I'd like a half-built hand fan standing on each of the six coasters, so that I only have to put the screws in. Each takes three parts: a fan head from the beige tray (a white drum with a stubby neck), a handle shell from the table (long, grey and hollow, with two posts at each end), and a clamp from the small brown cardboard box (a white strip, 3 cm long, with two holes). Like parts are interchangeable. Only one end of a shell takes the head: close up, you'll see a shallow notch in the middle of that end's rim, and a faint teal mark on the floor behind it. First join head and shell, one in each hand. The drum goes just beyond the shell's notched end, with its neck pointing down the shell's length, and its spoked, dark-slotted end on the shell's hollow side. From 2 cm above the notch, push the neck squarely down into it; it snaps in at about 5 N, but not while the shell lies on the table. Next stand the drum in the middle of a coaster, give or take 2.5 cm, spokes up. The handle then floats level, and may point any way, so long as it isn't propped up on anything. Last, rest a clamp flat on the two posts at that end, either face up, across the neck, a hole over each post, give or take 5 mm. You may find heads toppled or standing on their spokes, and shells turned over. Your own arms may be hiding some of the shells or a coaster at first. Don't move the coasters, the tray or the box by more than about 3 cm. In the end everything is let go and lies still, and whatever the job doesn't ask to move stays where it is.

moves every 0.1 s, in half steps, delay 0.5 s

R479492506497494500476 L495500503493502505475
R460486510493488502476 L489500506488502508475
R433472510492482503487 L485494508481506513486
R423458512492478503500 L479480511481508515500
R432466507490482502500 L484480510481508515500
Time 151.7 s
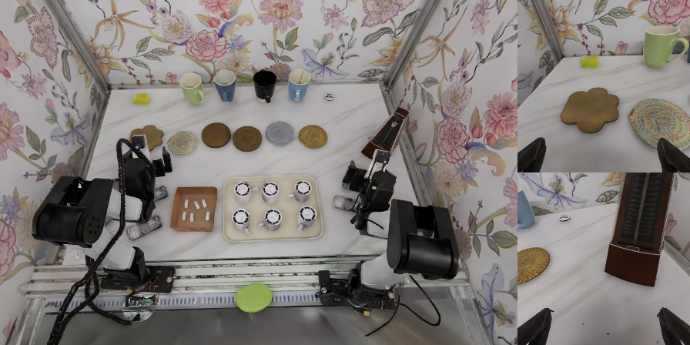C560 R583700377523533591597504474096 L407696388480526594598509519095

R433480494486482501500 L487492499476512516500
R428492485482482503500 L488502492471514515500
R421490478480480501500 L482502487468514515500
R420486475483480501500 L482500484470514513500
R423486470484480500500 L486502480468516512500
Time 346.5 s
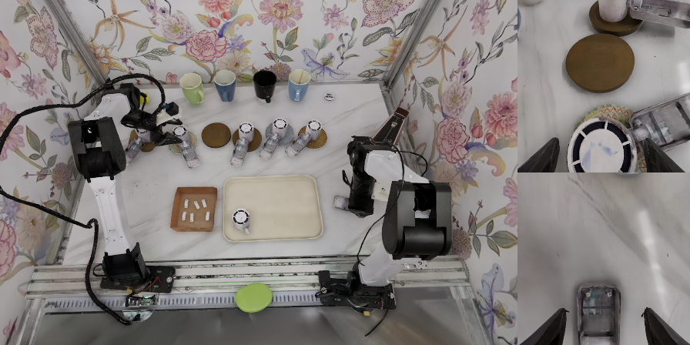C560 R578714345526596486472494404069 L429707414573567514514505401071

R502504507 L489460488
R503504505 L492464488
R502504504 L494466489
R503502503 L492462493
L490462494
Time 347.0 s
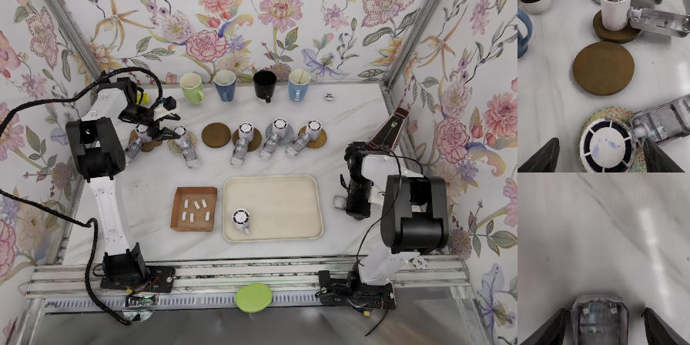C560 R578719346526596488472495404069 L428701415573567514514506401071

L490464494
L490466494
L492468493
L492474493
L495482493
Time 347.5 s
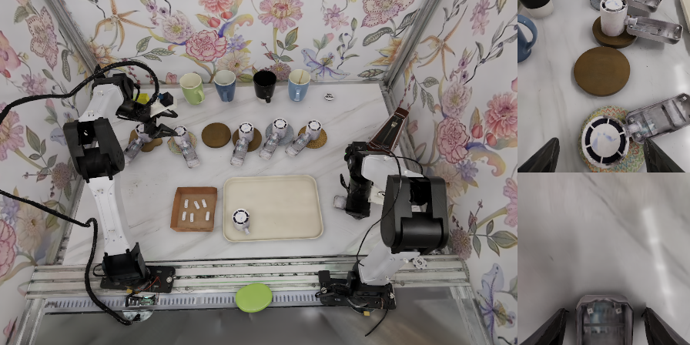C560 R578719346526596489471497404069 L428697414573567513514504401071

L494484495
L495486496
L495486496
L494486498
L494486498
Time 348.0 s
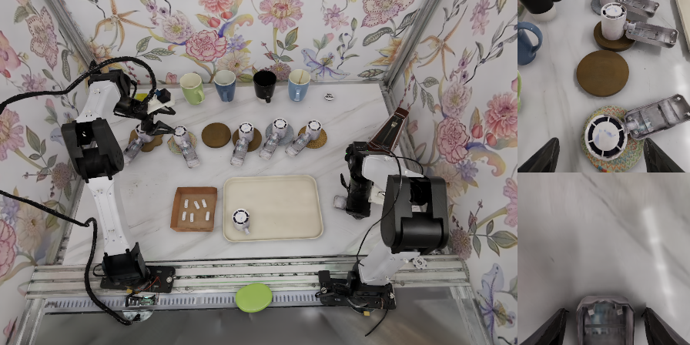C560 R578719347526596489471497404069 L427693414573567513514504401071

L496488499
L500492497
L501492498
L503494500
L503494500
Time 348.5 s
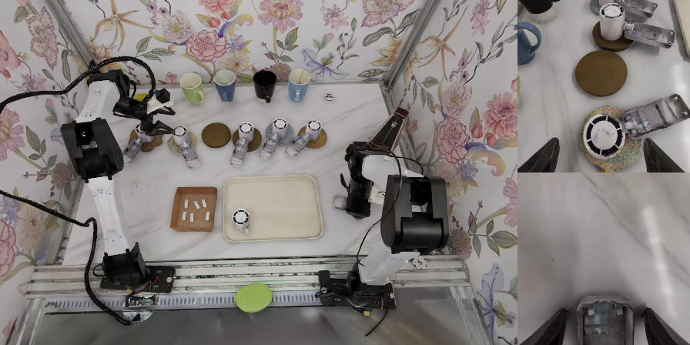C560 R578719347526596489471497404069 L426693413573567513514504401071

L503494500
L503494500
L503494500
L503494500
L500494500
L500494500
L500496500
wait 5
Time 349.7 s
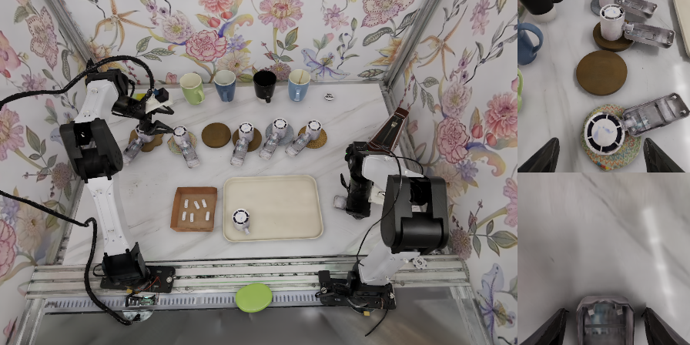C560 R578719347526596489471497404069 L426692413573567513514504401071

R500500500500500500460 L522498490497500503500
R498500499500500500460 L544494483496500507500
R497482500500500500460 L565488472495500512500
R497462500500500500460 L577484469495500514500
R496454502500500500460 L564488476495498514500
R495444509504490501460 L555496474497494516500
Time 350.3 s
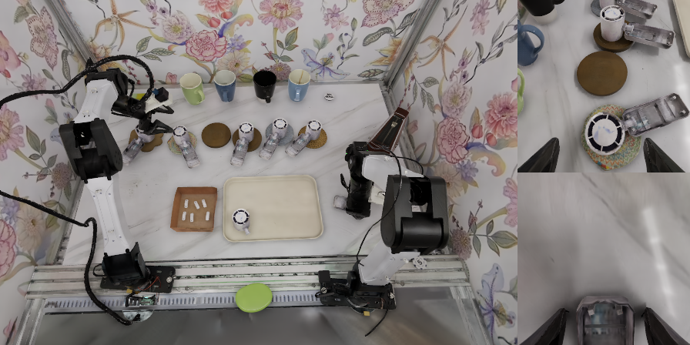C560 R579719347526596489471497404061 L426691413573567513514505401071

R495438514507482504490 L553504470495492517500
R494438513507474504490 L553506464495490517500
R492448515506468505490 L559500464498488517500
R492462515506462505490 L560498462501488514500
R491470513506460505490 L556500461501486514500
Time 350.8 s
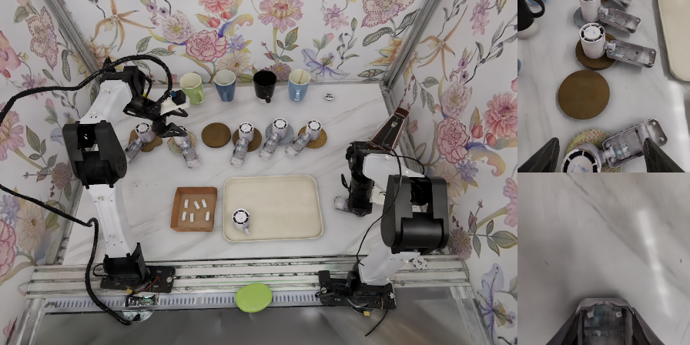C560 R579718345526596486471494405043 L440687406570570509509504401071

R490474515508458507490 L550502461502486513500
R488480516508458507490 L548506460505484512500
R487486515508458507490 L547508459504484511500
R485488517508456507490 L544508456505482510500
R484488518509456508490 L541506456508480507500
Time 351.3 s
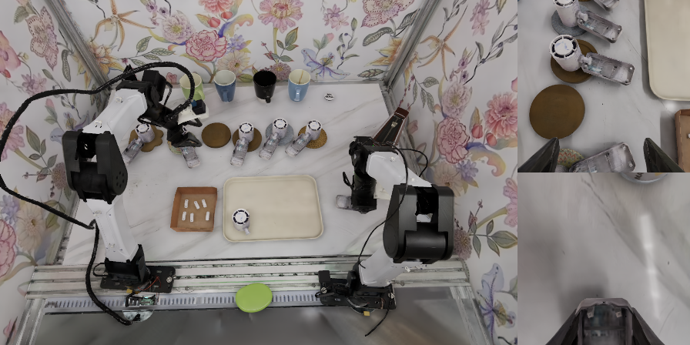C560 R579711345526596490484494401043 L453686394564576508511501401071

R484486521512456508490 L538508456509478505500
R485486524512456508490 L534508455510478504500
R485486524512456508490 L533508457511478502500
R485486524513456506490 L530512457511476499500
R485486524512456505490 L527514454511476496500
